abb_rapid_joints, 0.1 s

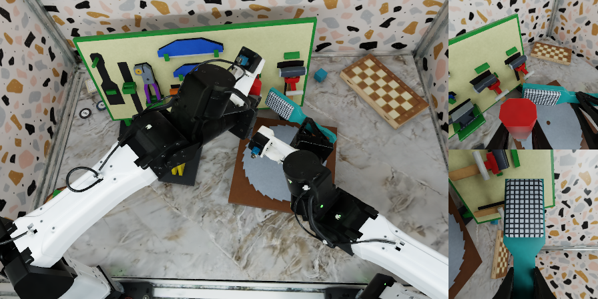R joints 46 69 44 6 51 -63, 331 -147 263, 97 -11 -21, 18 -23 96, 21. L joints -46 95 97 -34 -9 -5, 356 -31 332, 69 -51 -51, -59 -80 0, 23. Camera -13 -21 860, 44 7 -90, 3 -100 -6
T_ROB_R: MoveAbsJ [46.2,69.2,44.0,5.8,51.1,-62.7], vmax, fine, tool0;
T_ROB_R: g_MoveTo 21.4;
T_ROB_L: MoveAbsJ [-46.4,95.2,97.0,-33.7,-8.5,-4.8], vmax, fine, tool0;
T_ROB_L: g_MoveTo 23.5;

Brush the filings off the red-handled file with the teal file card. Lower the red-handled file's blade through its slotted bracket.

T_ROB_R: MoveAbsJ [47.2,72.6,42.9,26.3,50.3,-89.5], vmax, fine, tool0;
T_ROB_R: g_MoveTo 0.0;
T_ROB_L: MoveAbsJ [-47.2,92.8,96.2,-28.7,-9.3,-7.5], vmax, fine, tool0;
T_ROB_L: g_MoveTo 0.0;
